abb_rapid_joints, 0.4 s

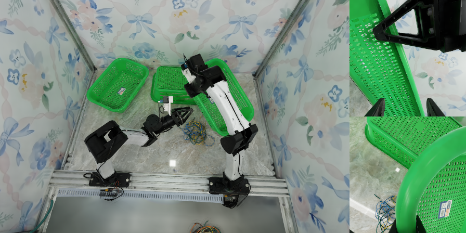R joints 30 114 132 -82 6 -6, 396 -95 286, 42 13 -90, 54 -83 14, 15. L joints -48 104 43 73 12 -53, 302 -80 250, 48 -85 20, -62 -17 77, 51. Camera -125 -18 998, 46 1 -89, 4 -100 2
T_ROB_R: MoveAbsJ [30.4,113.7,131.8,-82.2,6.2,-6.1], vmax, fine, tool0;
T_ROB_R: g_MoveTo 14.8;
T_ROB_L: MoveAbsJ [-47.8,103.6,42.6,73.1,12.5,-53.4], vmax, fine, tool0;
T_ROB_L: g_MoveTo 51.1;

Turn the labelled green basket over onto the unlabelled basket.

T_ROB_R: MoveAbsJ [33.8,111.9,133.7,-80.1,6.6,-6.5], vmax, fine, tool0;
T_ROB_R: g_MoveTo 0.0;
T_ROB_L: MoveAbsJ [-50.3,105.3,41.8,80.9,8.1,-63.4], vmax, fine, tool0;
T_ROB_L: g_MoveTo 51.5;
